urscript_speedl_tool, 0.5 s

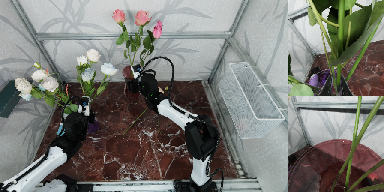R -68 594 613, -54 16 83, 84 1 55, 71. L -300 642 461, -12 17 98, 95 31 7, 14. Camera 882, 0 78 63, 100 0 0

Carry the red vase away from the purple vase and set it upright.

speedl(in_tool([-0.032, 0.077, -0.088, -0.16, -0.02, 0.03]), a=5) # right
rq_move(124) # right
speedl(in_tool([0.001, -0.001, -0.003, 0.00, 0.01, 0.00]), a=5) # left
rq_move(172) # left
